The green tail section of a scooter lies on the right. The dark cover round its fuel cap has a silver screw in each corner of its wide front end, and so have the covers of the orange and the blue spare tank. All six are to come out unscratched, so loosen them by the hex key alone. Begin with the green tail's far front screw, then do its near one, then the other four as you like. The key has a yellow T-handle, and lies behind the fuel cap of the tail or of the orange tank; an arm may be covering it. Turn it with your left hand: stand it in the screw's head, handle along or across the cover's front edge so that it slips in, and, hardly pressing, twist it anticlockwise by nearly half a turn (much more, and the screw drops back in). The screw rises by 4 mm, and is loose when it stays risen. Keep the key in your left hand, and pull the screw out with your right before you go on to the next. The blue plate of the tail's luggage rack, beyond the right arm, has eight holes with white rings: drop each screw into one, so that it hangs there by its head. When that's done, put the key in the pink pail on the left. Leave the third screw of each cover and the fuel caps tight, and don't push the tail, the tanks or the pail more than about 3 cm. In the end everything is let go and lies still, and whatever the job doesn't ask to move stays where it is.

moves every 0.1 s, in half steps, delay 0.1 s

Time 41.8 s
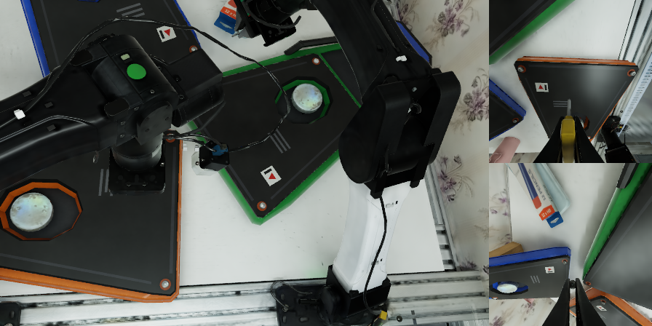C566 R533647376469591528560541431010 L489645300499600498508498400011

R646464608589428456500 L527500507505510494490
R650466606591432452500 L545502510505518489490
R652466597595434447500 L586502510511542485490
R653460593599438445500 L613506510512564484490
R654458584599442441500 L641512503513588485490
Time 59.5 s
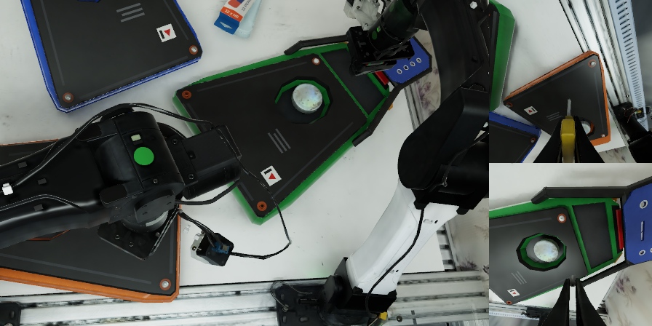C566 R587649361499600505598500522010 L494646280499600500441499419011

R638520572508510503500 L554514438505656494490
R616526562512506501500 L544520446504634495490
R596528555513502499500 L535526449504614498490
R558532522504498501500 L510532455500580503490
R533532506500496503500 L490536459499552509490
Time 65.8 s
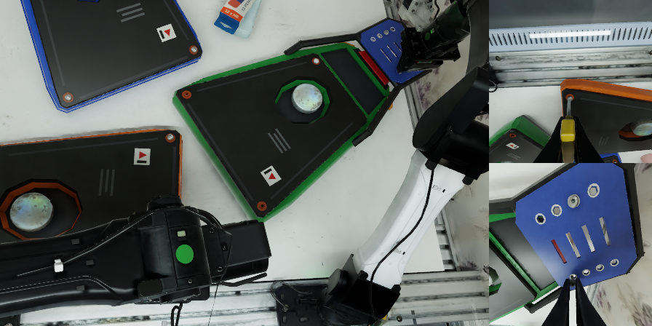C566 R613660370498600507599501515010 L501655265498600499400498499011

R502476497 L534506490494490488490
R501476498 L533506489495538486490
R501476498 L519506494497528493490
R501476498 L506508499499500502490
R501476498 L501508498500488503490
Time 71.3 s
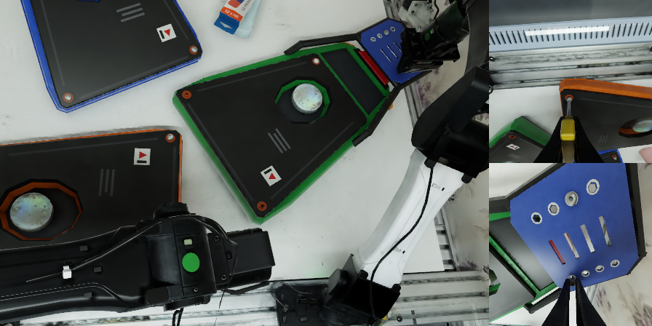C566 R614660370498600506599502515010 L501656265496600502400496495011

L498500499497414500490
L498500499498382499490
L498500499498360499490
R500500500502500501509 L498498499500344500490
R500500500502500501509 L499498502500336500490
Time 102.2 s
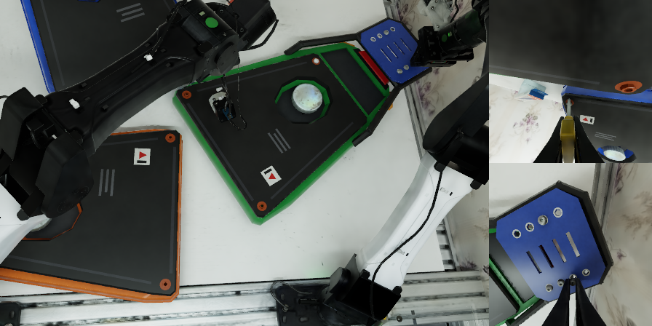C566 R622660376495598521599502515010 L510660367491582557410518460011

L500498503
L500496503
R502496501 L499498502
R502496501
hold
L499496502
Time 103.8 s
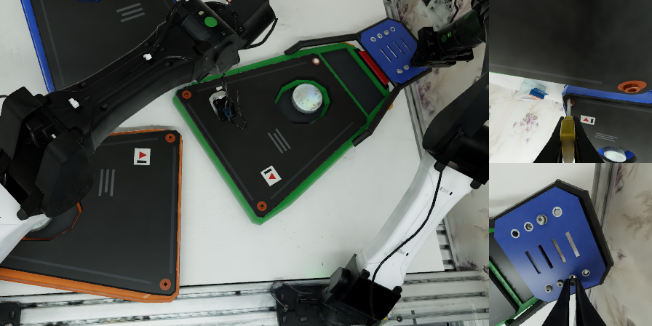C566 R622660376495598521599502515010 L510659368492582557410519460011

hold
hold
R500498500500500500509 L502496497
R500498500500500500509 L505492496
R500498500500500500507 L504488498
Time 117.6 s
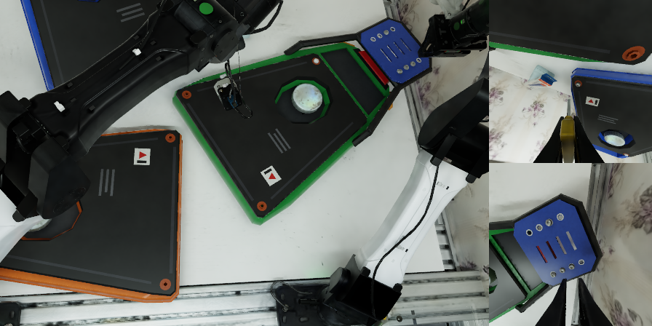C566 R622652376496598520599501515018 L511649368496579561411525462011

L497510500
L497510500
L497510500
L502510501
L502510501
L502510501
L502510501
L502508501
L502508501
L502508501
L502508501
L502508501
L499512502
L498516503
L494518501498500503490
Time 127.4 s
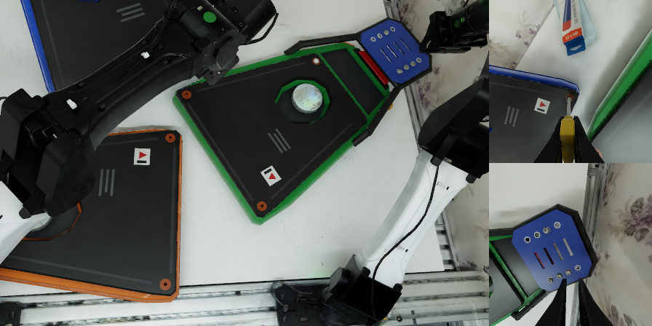C566 R623653379496596526599500515018 L509658367493582557585534460011

R393472546530488509510 L500496500508426444490
R347464545535484510506 L503482502510458465490
R327458552540482509500 L508470506512482479490
R321466546542484510500 L519454508515496483490
R325472544542488510500 L525438510518504481490
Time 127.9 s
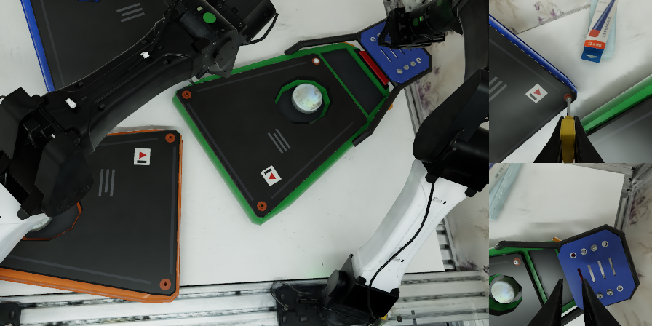C566 R595653382487592537596503527027 L509658367494582558598517486011

R331476536542492510500 L530428499515516476490
R333476533543492512500 L535418489509526470490
R332472527545494510500 L488432442489552492490
R335470524546496511500 L441448398469574515490
R335468517547498510500 L398448375462602529490
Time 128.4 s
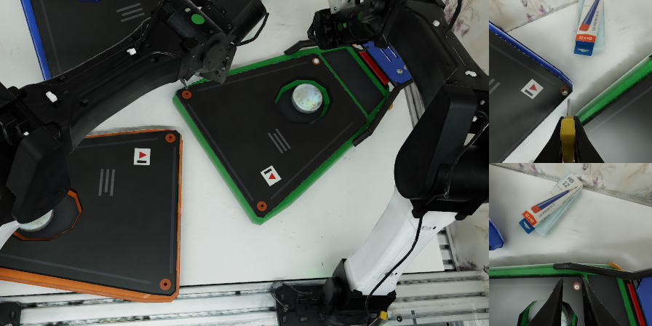C566 R559654382478584550593502537027 L506659357504588547593514466011

R337468511548498512500 L376436381460620528490
R334468504547498514500 L360434397456628530490
R332466497546498518500 L355436400453632535490
R345482489536496519500 L371448409453626535490
R358500481527494517500 L386452415452618532490
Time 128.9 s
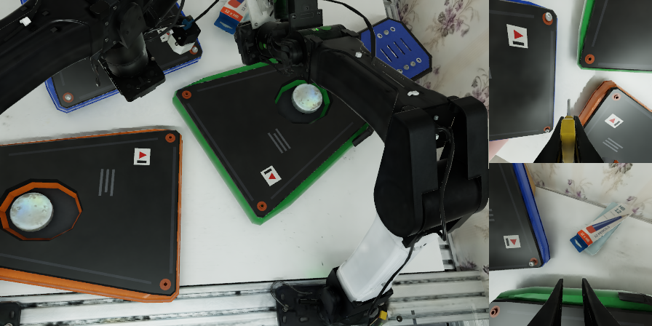C566 R524657376467572562588500547027 L479651340505599512547508412011

R400516492518496513500 L426456449469594519490
R433536501509500509500 L456472478482572512490
R466552513 L478488489491546506490
R485562514497506500500 L487490493496528502490
R492546511 L492486494500516500490
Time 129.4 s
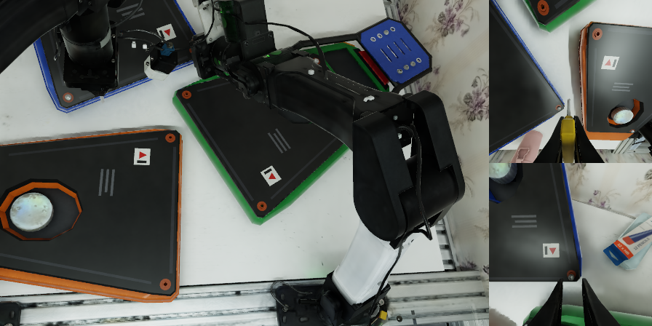C566 R510661373461567563586502551027 L470647336498600498509498400011

R490528510 L494484498501508498490
R490514510 L496484499
R490514510 L496484499
R491516509 L496486499
R493520507 L496488499
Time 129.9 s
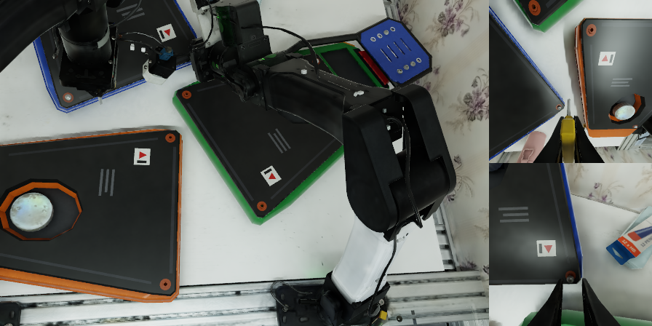C566 R510664374462568563587503550028 L470647336498600497504497400011

R491518506 L498488499
R492516504 L500488500
R492516504 L501488498
R492516504 L501490498
R495516504 L500492500
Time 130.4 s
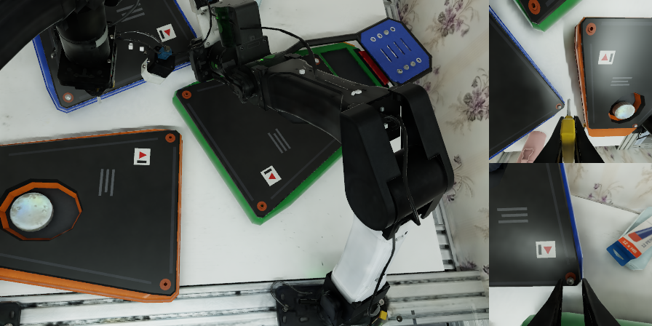C566 R510665375462567564587503549028 L469647336498600497504497400011

R498510503 L500492500
L500496500
hold
hold
hold
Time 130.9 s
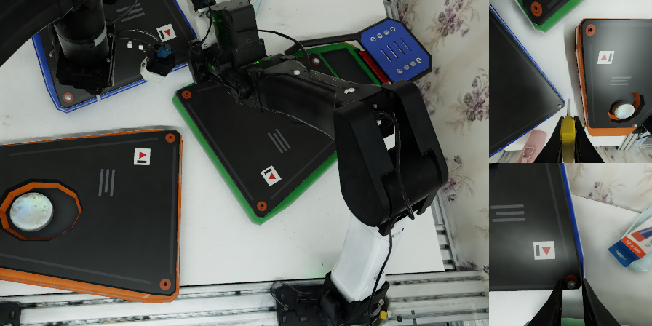C566 R509666375462567564587502549028 L469646336499600498504498400011

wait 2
R498504499
R500504500498500499480
R500504500498500499480
R498502499498500499490
hold
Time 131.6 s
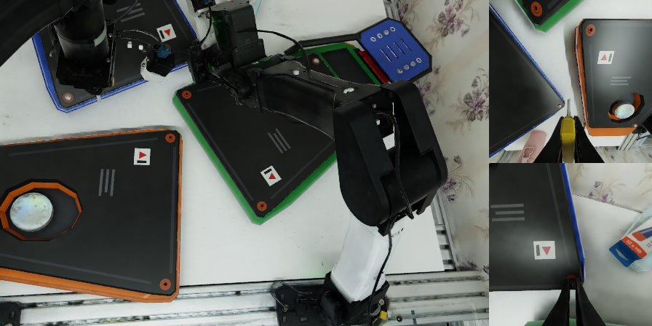C566 R509667375462567564587502549010 L469646336499600498504498400011

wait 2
R501504498
R502504497497500498500
R505504494
R507506490494500495500
R510502483492500494500
R515498476487500493500
R517492466483498493500
R520484455480496490500
R528468454476496492500
R535460459472496495500
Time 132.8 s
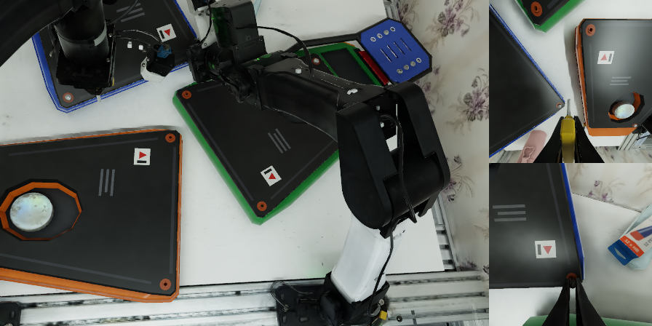C566 R511666372465572560587502549010 L469646336499600498504498400011

R559444491475500497500
R580422523480506503500
R625418546482514502500 L499500512506500502490
R650428552480516498500 L498500523512500504490
R664450542476516492500 L494498543525508510490
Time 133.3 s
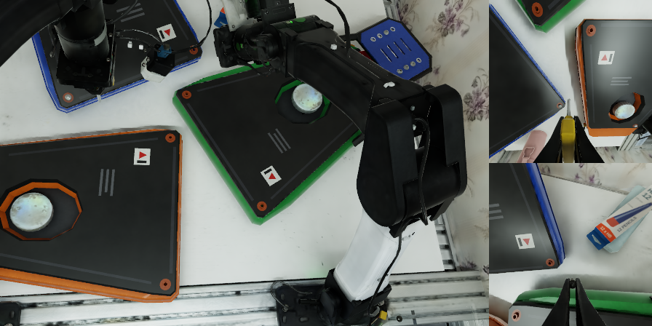C566 R525658376470580552591507541010 L469646336499600499504499400011

R667472532470514491500 L487496559535516516490
R668500513462512487500 L480496555542538528490
R669508501461512486500 L477496545543558536490
R670506487462510487500 L475496534543582550490
R667502480464510489500 L482494529543598560490
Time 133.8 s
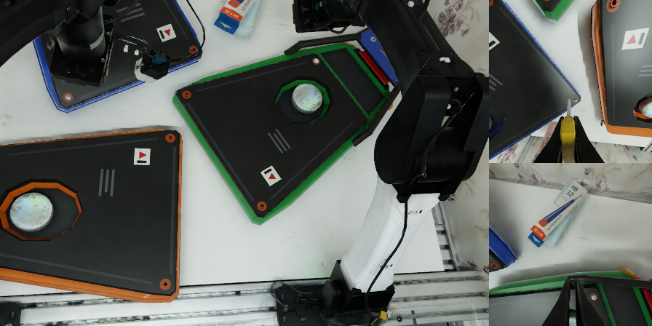C566 R560652388484589543597506524010 L465646342490598517486515402011

R663500492475508490500 L488504521534606562490
R659498509487506488500 L489514515525604560490
R633506514495502489500 L487524508513588551490
R609508520503500492500 L484530498504574542490
R568518498498496496500 L482530497498552530490
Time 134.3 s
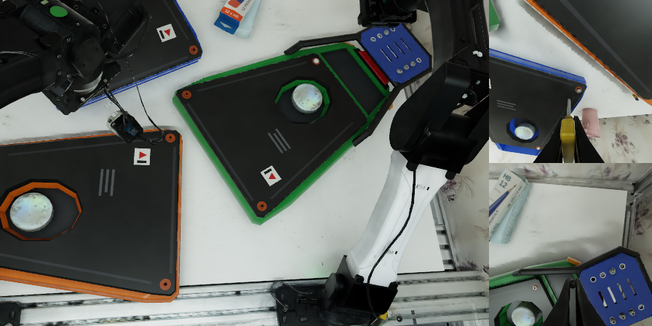C566 R593653392494593537599501513010 L461650340478590537430512430011

R541522485494494498500 L479528495495536524490
R516514485496494499500 L484516501498520516490
R508512486496494499500 L489510505501512513490
R508508489 L491504506503506510490
R510500493 L490504507504504508490
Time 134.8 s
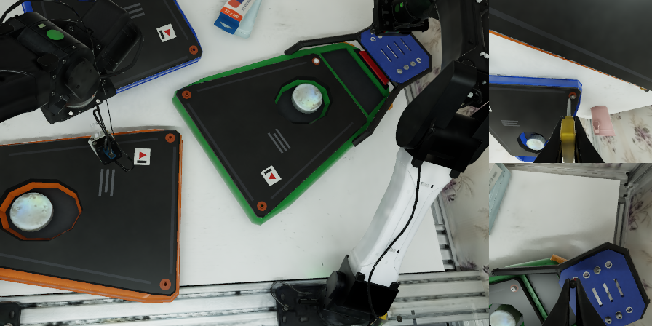C566 R600657391495594534599500514010 L460655338478589539417503444011

R509500494 L489504505503502507490
R509502494 L488504506503500507490
R509502494 L490504507503500507490
R509502494 L489504505503500507490
R507500493 L488506503501500508490
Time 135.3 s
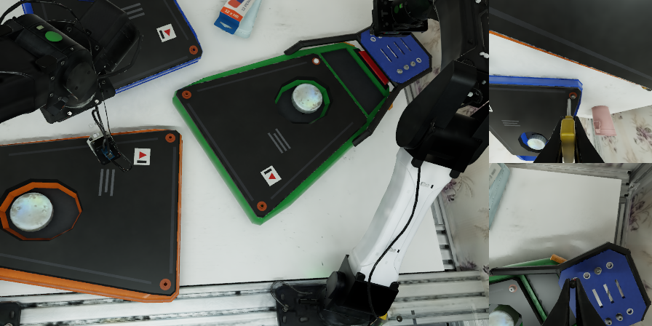C566 R600657391495594534599500515010 L459655338478589539417504445011

R509500491 L486506502501500508490
R509498491 L488504503501500508490
R509492494 L488504503501500508490
R509490494 L489502505503500507490
R510490493 L489502505503500507490
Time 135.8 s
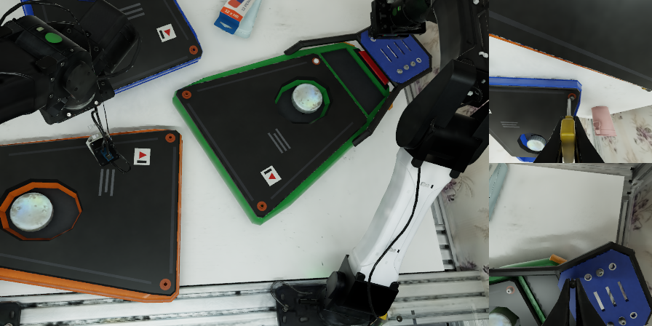C566 R600659391495594534599500515010 L459655338477589539416503445011

R507490493 L489502505503500507490
R506490492 L492502504503500507490
R503490492 L495502504
R499490494
R498490496
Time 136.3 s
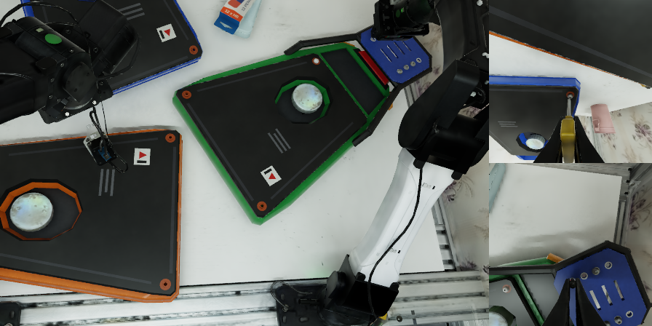C566 R601659390495594534599500515010 L458655338475588540416501445011

R497490498
R496490499
R496490502 L501504498
R498490503 L501504498
R498494503
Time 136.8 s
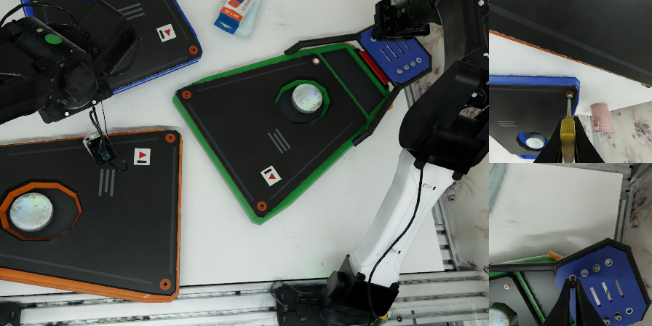C566 R601658389495594533599500516010 L457655338475588541416501445011

R498498503
R498502503
R499502504
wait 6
R503502502
R503506502499502502500 L499504502
R502506501 L497506500497498500490
R502508501 L498508499
R502512501 L500510500
R503516500 L498510499496498502490
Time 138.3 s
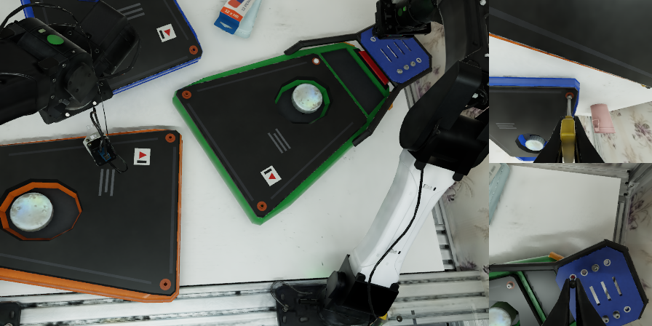C566 R601657390494594534599500516010 L457656338474588540416500445011

R503520500496502502500 L500512500
R501524498494500501500 L498514499496500502490
R502524497493500503500 L500508497
R502524497493502503500 L501506498
R502524497493502503500 L501506498
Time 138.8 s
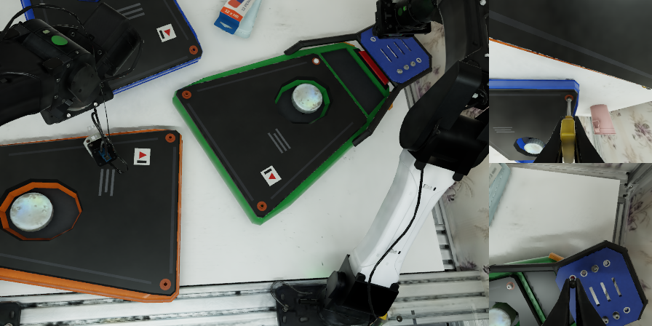C566 R601657390494593535599500516010 L457657339473588539416499445011

R502524497493502503500 L501506498
R502524497493502503500 L501506498
R502524497493502503500 L501506498
R502524497494502501500 L501506498
R501516496 L500506497
R501508496 L500506497
R501508496 L500506497
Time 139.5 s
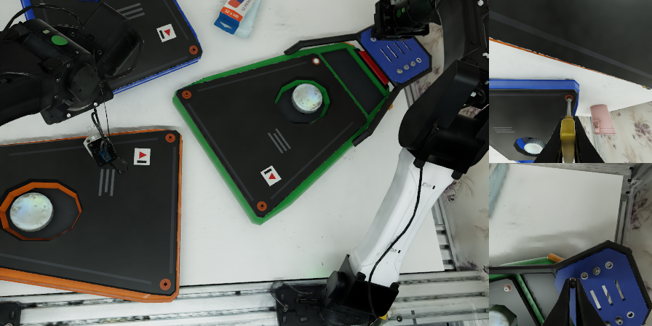C566 R601659390494594534599501515010 L457657339473588539416499445011

R501508496 L500506497
R501508496 L500504497
R501508496 L498504499
R501508496 L500504497
R501508496 L500504497
R500508493 L498504499
R499508492 L498504499
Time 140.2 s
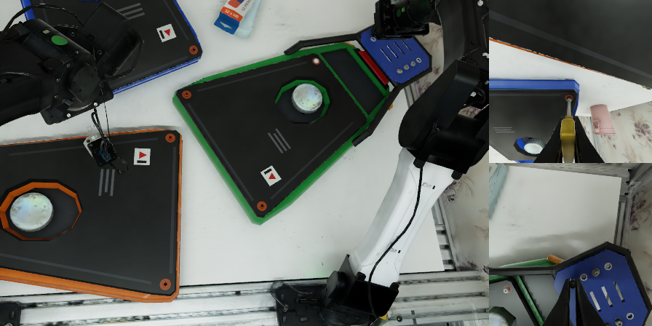C566 R601659391494594535599501515010 L457657339473588539416499445011

R499508492 L498504499
R500500490 L500504497
R498492489 L500504497
R495484489498498499500 L498504499
R493474493 L500504497
R492472494501498498500 L500504497
R492468494 L500504497
R495472496 L500504497
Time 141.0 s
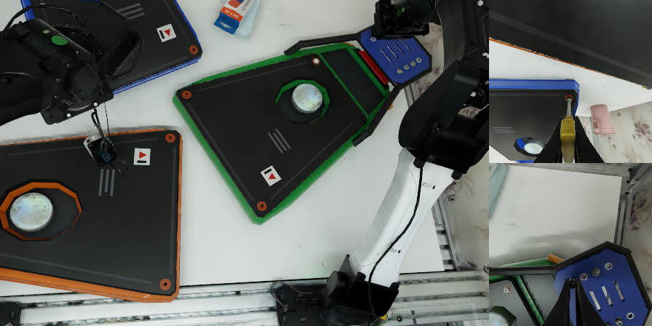C566 R601659391494594534599501515010 L457657339473588539416499445011

R498474496 L498506499
R500478497 L500504497
R501480496 L500504497
R501482496 L500504497
R499484494 L498504499
R499486494 L500504497
R499486494498498499500 L500504497
